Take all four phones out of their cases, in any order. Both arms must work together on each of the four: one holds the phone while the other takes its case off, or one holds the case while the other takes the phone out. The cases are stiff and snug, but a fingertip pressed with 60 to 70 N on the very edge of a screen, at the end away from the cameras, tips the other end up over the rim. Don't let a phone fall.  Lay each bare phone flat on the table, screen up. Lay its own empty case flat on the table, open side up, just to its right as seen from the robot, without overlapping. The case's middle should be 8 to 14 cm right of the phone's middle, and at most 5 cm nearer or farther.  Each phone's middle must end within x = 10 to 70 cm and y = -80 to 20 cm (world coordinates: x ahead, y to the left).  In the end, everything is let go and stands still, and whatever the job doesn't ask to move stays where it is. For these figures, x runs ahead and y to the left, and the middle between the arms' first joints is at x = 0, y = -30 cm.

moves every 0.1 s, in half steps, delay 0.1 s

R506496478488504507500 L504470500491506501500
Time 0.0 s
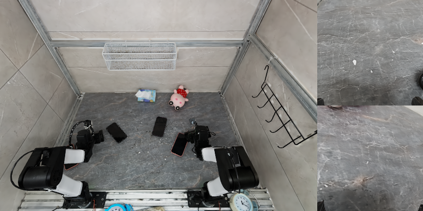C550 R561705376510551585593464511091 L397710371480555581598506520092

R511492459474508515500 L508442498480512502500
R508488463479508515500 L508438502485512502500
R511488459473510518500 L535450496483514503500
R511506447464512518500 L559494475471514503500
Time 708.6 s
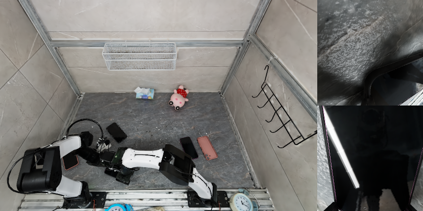C550 R461715308498600500533501595064 L428716320551584482580446476001

R504488500499502494516 L500492496498504501513
R502488496498502497509 L500496496498504501509
R503490494 L500498493
R503490494 L499498491
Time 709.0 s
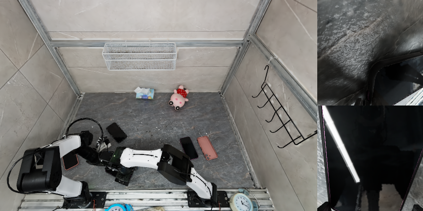C550 R462715309501600501533499594079 L428715321551584482580446475013

R501490495 L499498491
R500490496 L498500492
R496490498 L499500494
R491492501
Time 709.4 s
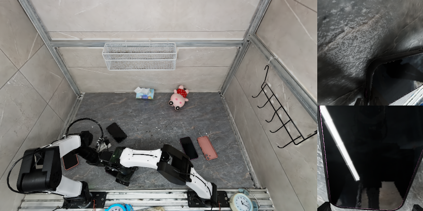C550 R463715308504600499533499594079 L428715320551584481580445476013

R489492502
R490492503
R492494502
R492494502
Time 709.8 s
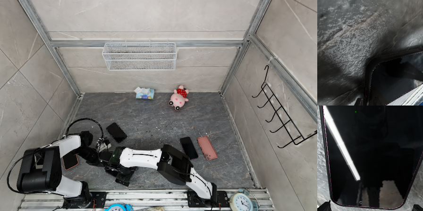C550 R463715308504600499533500594079 L428715320551584480580445475013

R492494502
R492494502
R494494501
R497494502
R498496501
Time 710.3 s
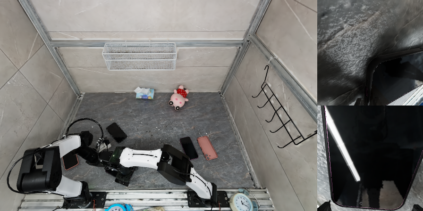C550 R462714308503600499533500594079 L428715320551584480580446475013

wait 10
R497498499499508503500 L501500506500508500500
R494498497500516504500 L504500511502514499500
R494498497500516504500 L505500513502516499500
R496498498500512504500 L506504506499512498500
R498500497501506502500 L504508500497506499500
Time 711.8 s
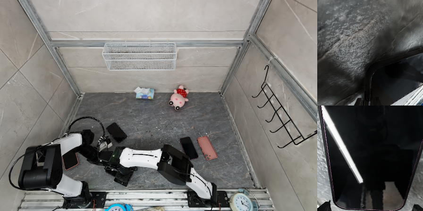C550 R461714308501600500539500592079 L428715322550584479578446469013

L502506496
R505504497 L501504497
R505504497 L502504499
R506504499 L502504499
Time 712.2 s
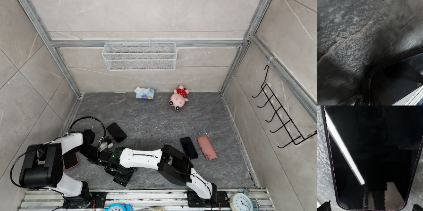C550 R461714308500600500540500592079 L428715321550584478578446469013

R506504499 L502504499
R506502499
hold
hold
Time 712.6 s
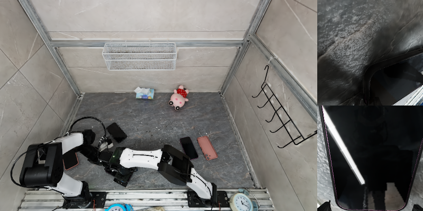C550 R461714308501600500540500591079 L429716321550584477578445469013

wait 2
R500500500497500502500 L500502500
R500502500494500501500 L502504499
R501502502494500501500 L503506498
L503508498
